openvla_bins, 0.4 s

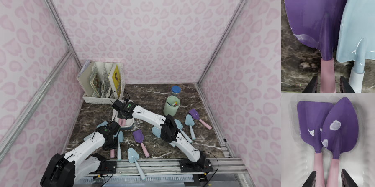R -129 165 908, -22 25 94, 97 13 19, 35. L -196 373 814, -1 64 77, 98 -13 12, 35. Camera 894, 1 -64 -77

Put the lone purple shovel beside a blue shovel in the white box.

133 106 99 129 115 129 100 127 132 131 128 128 128 101
